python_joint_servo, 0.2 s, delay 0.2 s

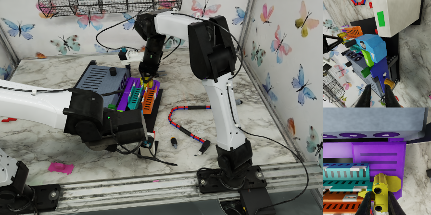R joints 27 122 108 -67 -10 -47, 390 -75 120, 6 23 -97, 96 -27 0, 27. L joints -88 88 64 -58 -46 28, 130 24 165, 72 -7 -69, -62 38 -69, 22. Camera -307 -70 685, 69 -6 -72, -10 -100 -1
right.servo_j([0.468, 2.137, 1.884, -1.162, -0.168, -0.815])
right.gripper.move(0.027)
left.servo_j([-1.539, 1.537, 1.113, -1.019, -0.802, 0.495])
left.gripper.move(0.022)

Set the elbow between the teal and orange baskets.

right.servo_j([0.457, 2.114, 1.940, -1.224, -0.158, -0.812])
right.gripper.move(0.026)
